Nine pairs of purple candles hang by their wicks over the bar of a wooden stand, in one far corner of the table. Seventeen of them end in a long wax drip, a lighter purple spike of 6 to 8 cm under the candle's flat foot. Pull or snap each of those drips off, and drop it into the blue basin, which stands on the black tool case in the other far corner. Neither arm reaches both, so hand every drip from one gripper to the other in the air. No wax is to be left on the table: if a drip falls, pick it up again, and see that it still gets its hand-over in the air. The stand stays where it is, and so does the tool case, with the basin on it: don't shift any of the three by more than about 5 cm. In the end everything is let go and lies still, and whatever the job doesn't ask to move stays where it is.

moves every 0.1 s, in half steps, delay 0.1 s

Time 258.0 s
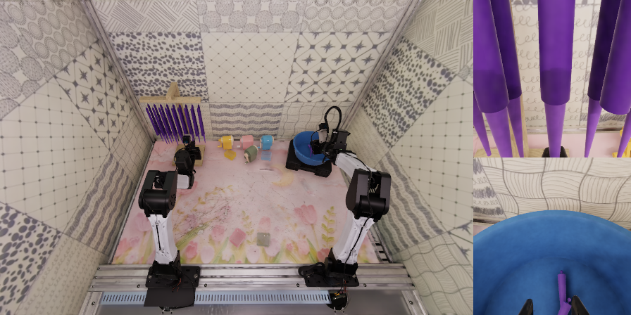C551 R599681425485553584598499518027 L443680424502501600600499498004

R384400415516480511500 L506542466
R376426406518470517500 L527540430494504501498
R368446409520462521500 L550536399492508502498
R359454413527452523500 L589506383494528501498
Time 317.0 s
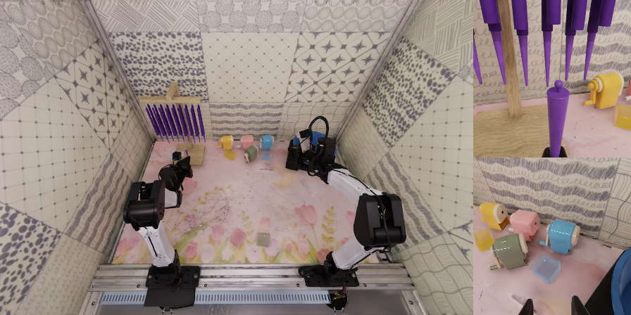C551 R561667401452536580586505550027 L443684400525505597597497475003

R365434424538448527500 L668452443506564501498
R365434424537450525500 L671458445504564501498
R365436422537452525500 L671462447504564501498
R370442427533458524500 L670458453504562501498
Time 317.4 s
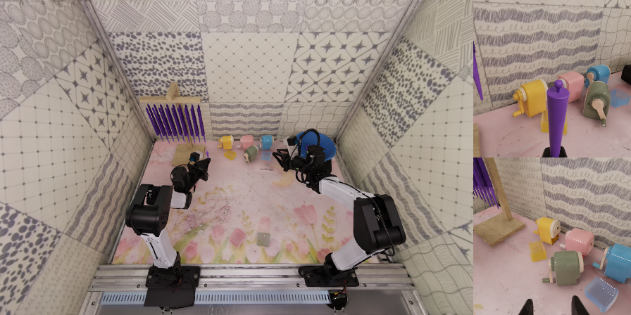C551 R541664392431520570572505570027 L470680393554504584584497446003

R375452433529462523500 L667450458506560501498
R394468447520472519500 L652454463506550501498
R408482459513480514500 L634468466502542502498
R435488472508488509500 L599486475500530502498
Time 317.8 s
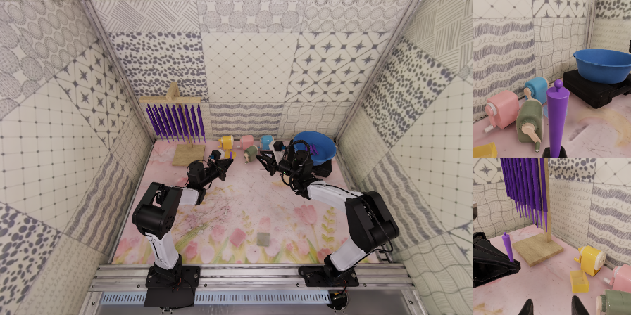C551 R521659383418505557557500582027 L497672387576500565565498424003

R453486480505496507500 L570498484498520502498
R476484490503500506500 L537502491498512502498
R487480496503502506500 L516498497500506502498
R494480499503500506500 L504494499
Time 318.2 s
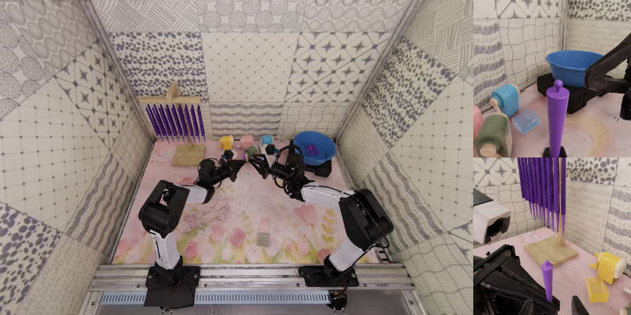C551 R514659380416504554554500584027 L509672384583501556556497417003

R494480499503500506500 L502494500
R493480497503500506500 L500492500
R493480497503500506500 L500492500
R493482497503500506500 L502494498
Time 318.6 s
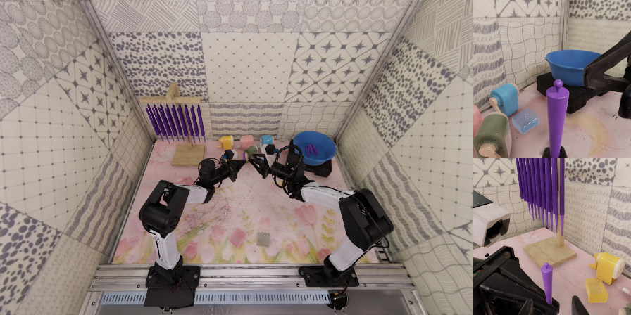C551 R514659380416503554554500584027 L509672384583502556556497417003

R495486497 L502496498
R498490498 L500496498
R500496498
hold
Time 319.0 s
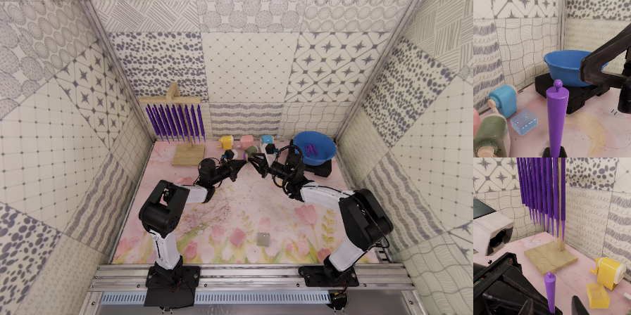C551 R514657380416501554554500584027 L509672384584501555555498417003

L498496500
L498496502
L498496500
L498496500
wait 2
R489502504
R476504511
R461510522
R451518532
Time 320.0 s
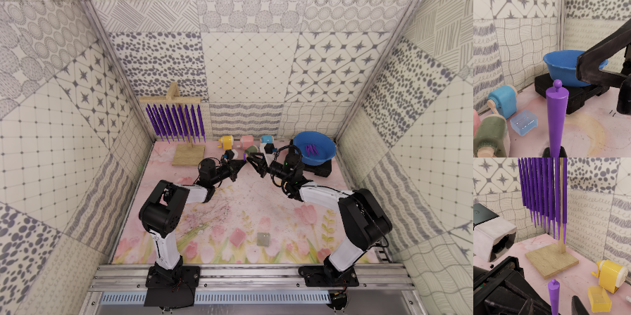C551 R511656380416500554554499584027 L509672384584501555555498416003

R459526530
R468526526
R485518517
R494508513
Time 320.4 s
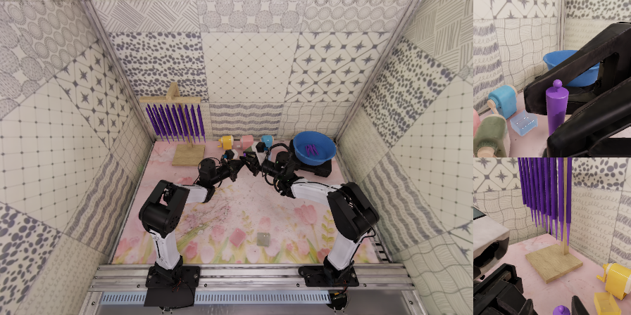C551 R505659384416501554554500584027 L509672384584501555555498416003

R498506509
R497504507
R497506507
R497508505
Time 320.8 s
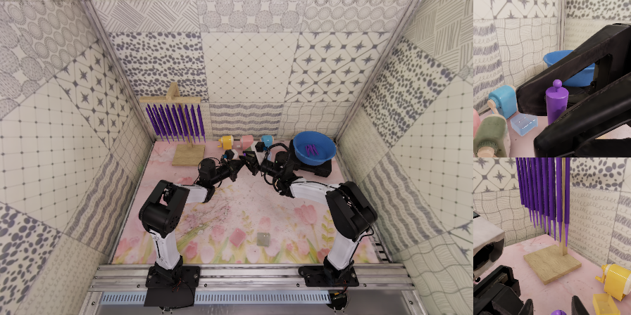C551 R504659385416501554554500584027 L509672384584501555555498416003

R499508504
R498506502
R500502502500500500473
R500500500500498500473
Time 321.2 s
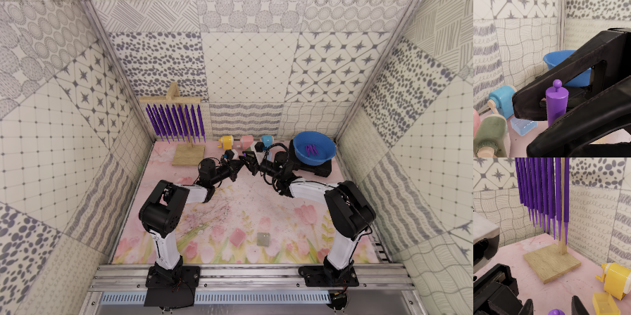C551 R504660385416501555555500584019 L509672384584501555555498416003

R500500498500498500489
R500500498500498500493
R500500498500498500493
R500500498500498500493
L500500500498500500520
L498502498498500500520
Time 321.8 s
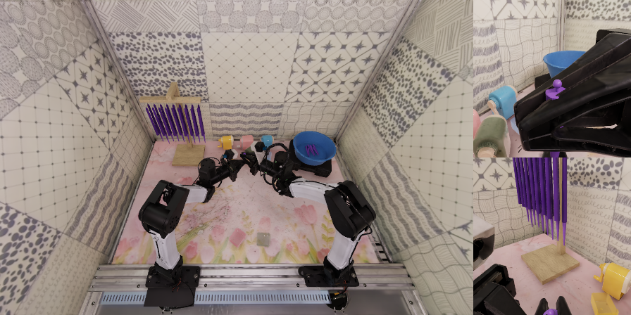C551 R504660386417501555555500583008 L509671384584501555555498416005

R520500510 L481502496498496500515
R543500522 L464506493498494500500
R583498541498506498493 L435512500498480500500
R619498554495514497493 L418514510500470500500
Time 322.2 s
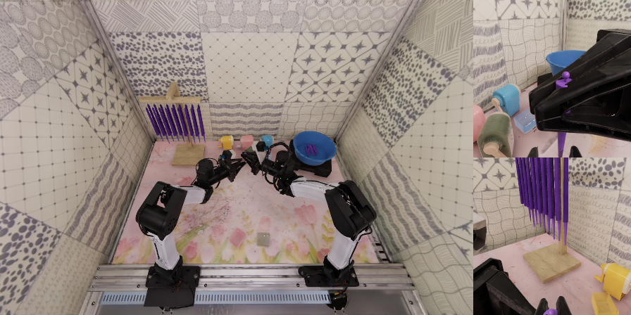C551 R507660387416501554554500584008 L506671383582502557557498418022

R644496558493526495493 L410514528502458500500
R653496552489532494493 L407514545504448499500
R657490545488538492493 L409512556504442499500
R663492540486542490493 L410514562504440499500
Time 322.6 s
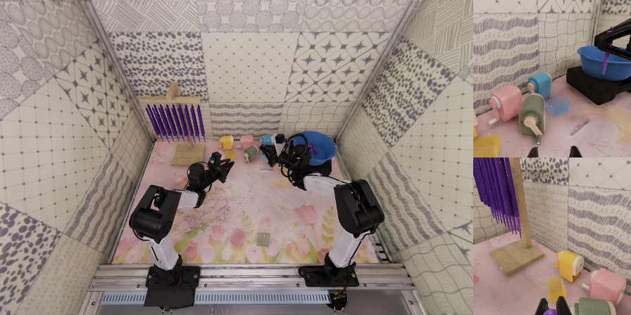C551 R530660399425503566566502575008 L492674387569503572572498431022

R665502541484546489493 L413518566504438499500
R668510545479550488493 L414526570502436500500
R670510549479554488493 L415538578498434500500
R673502550483556487493 L412538584498434500500
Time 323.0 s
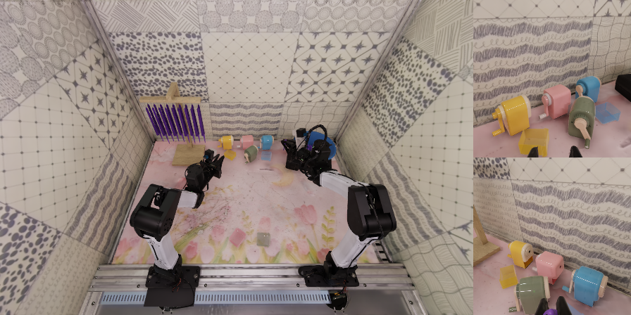C551 R556660407442511581582504558008 L480675395545502589589500455022

R675498550485554487493 L410528593500434500500
R675506552485552487493 L404526596502434500500
R662518548484546489493 L412528590502448500500
R645538545482540491493 L420532583500460500500
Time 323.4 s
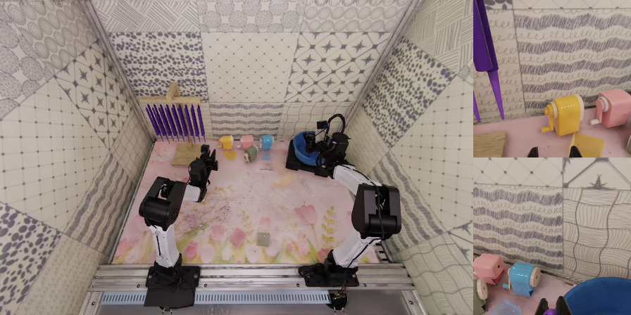C551 R583657416466516593594501534008 L468678409516502599599500484022

R610548532480528494493 L439530563498476500500
R581540521485520495493 L459528549498488500500
R547526509489512496493 L481530528
R525514501493508495493 L498532519
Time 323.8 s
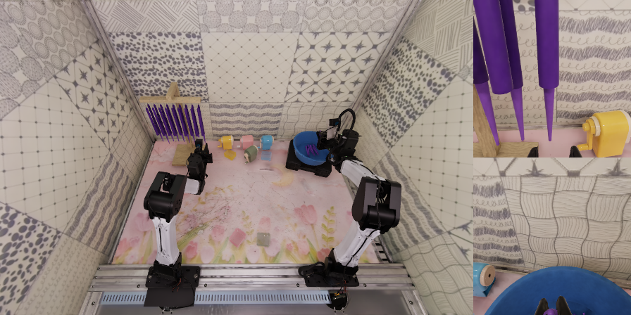C551 R600661422479522595598501521008 L458678418502499600600500498022

R512510500493506495493 L504534511494500499500
R512508498495506497493 L506532511494502499500
R510508498495506497493 L506532511494502499500
R510508498495506497493 L506532511494502499500
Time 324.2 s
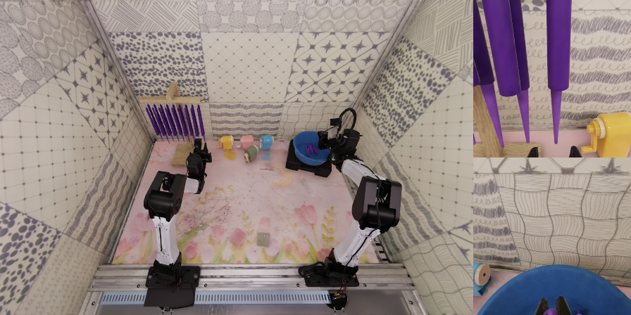C551 R601662423480523595598501520008 L457679419501499600600500499022

R508508498495504497493 L505530507
R506506499 L505520503
L504504501
L502496502
